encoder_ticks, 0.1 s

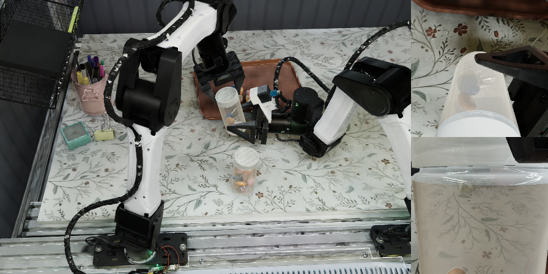R joints 37 132 50 80 -43 -2, 317 83 69, 17 99 -2, 99 -17 0, 53. L joints -25 109 101 -78 16 -39, 323 105 153, -3 -26 -97, 23 -94 24, 55. Camera -399 182 861, 64 -3 -77, -4 -100 0
2471,3548,2615,2954,1556,2030,53,1761,3291,3202,1165,2228,1609,55

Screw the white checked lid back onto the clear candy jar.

2473,3547,2617,2959,1565,2036,13,1757,3294,3197,1166,2229,2017,13
